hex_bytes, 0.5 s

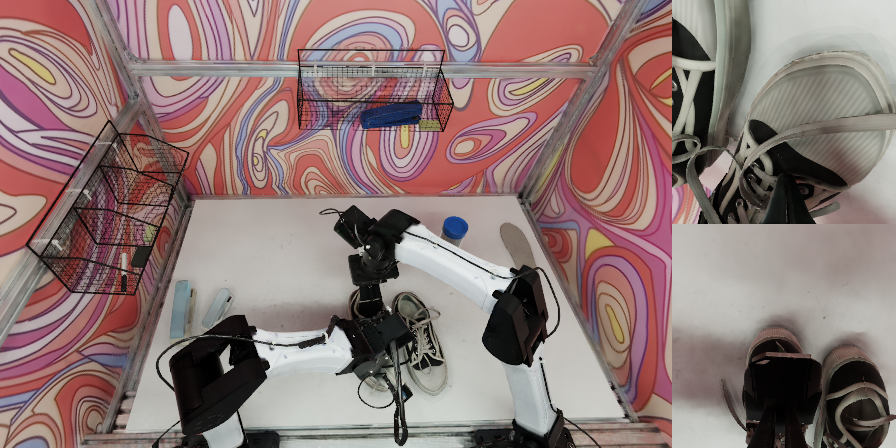R 83 740 467, -3 97 25, 98 -1 17, 5. L 93 827 327, 22 89 40, -75 42 -52, 0. Camera 884, 0 76 65, 100 0 0

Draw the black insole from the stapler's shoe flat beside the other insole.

A828396BC7E6B627F5FFF800800800800800800FFF
